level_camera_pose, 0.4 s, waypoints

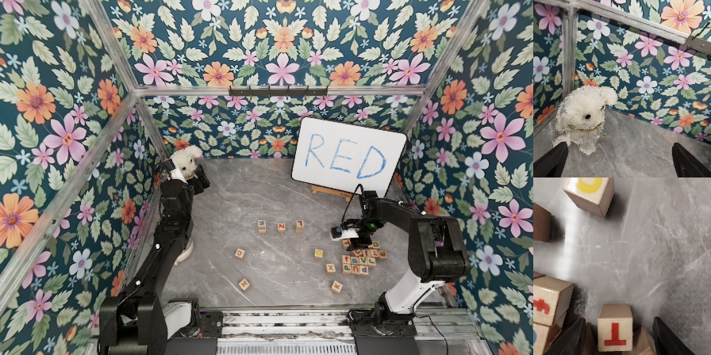R 311 870 395, -33 94 -4, -17 -2 99, 58. L -271 607 526, -15 13 98, 94 -28 18, 93. Camera 907, 0 77 64, 100 0 0
R578718349467594496483498599058 L432652382485513598594472518093

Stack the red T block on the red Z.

R578719348468595493482501598058
